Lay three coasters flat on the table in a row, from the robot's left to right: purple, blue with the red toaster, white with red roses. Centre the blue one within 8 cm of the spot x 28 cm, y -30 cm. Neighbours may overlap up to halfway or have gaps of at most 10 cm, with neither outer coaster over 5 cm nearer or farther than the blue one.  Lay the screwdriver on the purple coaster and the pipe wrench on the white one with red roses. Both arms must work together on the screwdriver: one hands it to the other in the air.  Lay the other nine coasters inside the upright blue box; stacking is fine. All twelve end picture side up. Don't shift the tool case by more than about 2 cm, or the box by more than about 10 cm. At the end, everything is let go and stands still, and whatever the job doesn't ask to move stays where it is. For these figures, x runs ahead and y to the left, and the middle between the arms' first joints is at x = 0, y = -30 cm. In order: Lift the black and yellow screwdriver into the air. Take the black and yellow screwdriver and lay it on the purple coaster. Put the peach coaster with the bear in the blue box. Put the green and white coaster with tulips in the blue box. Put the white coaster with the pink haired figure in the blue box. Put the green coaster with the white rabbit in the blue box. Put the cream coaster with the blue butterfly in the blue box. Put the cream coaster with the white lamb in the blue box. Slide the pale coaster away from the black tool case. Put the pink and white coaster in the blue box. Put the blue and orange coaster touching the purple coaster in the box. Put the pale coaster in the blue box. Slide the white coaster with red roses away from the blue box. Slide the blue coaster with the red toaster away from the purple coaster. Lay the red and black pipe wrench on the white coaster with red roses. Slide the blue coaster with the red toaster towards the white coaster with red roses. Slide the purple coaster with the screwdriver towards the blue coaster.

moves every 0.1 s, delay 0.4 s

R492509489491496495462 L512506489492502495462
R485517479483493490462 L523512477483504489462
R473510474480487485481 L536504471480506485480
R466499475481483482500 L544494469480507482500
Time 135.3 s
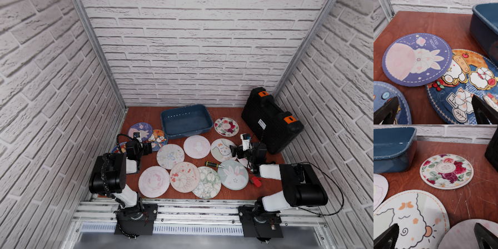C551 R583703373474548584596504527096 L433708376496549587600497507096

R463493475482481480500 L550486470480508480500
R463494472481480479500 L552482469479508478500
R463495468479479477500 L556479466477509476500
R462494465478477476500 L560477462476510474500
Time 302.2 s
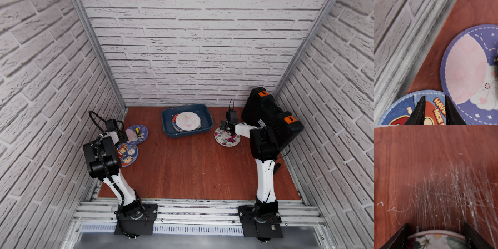C551 R578719421509576565599500486070 L391713384474585546587500549026

R494517437482498501500 L499513506
R495516436484498500500 L500514504
R495516437486498500500 L500515502
R495516436485498500500 L500514502
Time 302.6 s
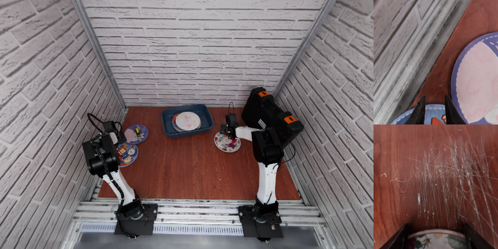C551 R576719411509579560599500486070 L389715386473583548587500550026

R495516437485498500500 L500514502499501500500
R496515438484498501500 L501512502
R496515437484498501500 L501511502
R496514438483498501500 L500508501
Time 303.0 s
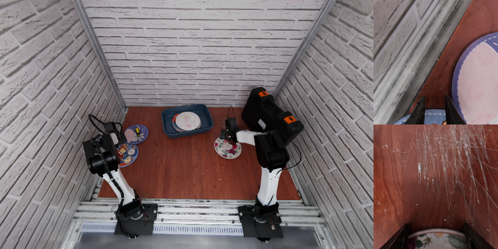C551 R575719399509582557599499486070 L389718386472583548587500550026

R496513438483498500500 L499508501
R496512439484498500500 L500508501
R497511438484498501500 L500508501
R498510446486498501500 L500507501
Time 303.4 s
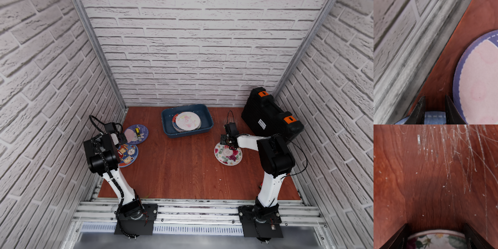C551 R574719388508584553599499486070 L389719386472583548587500550026

R499508455488498501500 L500504500
R499502468491498501500 L501504499
R499495477493498501500 L501504498
R499490478493498500500 L501504498
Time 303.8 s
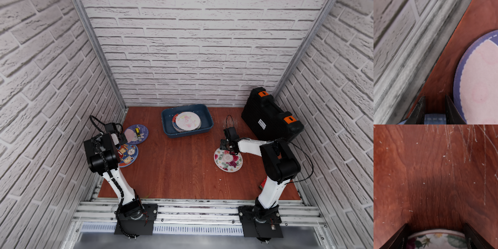C551 R572719378508587549599499486070 L389720386472583549587500549026

R500485479493498500500 L502504498
R499473482494498500500 L502504498
R499461487496498501500 L502504497
R496449503502498503500 L501504497
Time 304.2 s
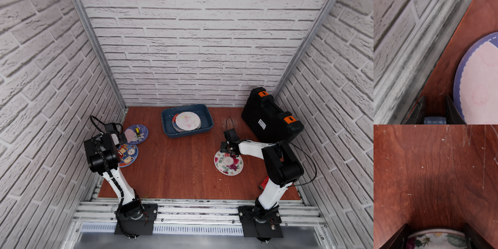C551 R572719374508589545599498486070 L389720387472583549587500549026

R491438521509499506500 L502504497
R490446525512499507500 L502504497
R492459518511499506500 L502504497
R495471509508499505500 L501504497
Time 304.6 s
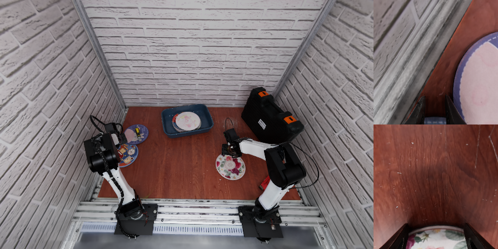C551 R574716367512593534599492487070 L389720387472582549587500549026

R495474508508499505500 L501504497
R494473511509499505500 L501504497
R493472512510499506500 L502504498
R494474512510499505500 L502504498
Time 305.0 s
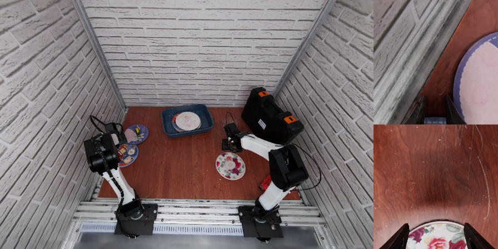C551 R573710371511593536599493488070 L389720387472582549587500549026

R495479511508499504500 L502504498
R497488509505500503500 L501504497
R498496506503500501500 L501504497
R500500503 L501504497
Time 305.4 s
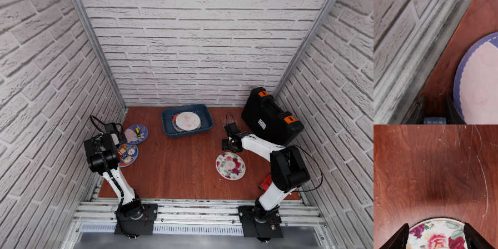C551 R572706371508592539599496489070 L389720387472582549587500549026

L502504497
L502504498
R502502499 L502504498
R502502499 L501504497
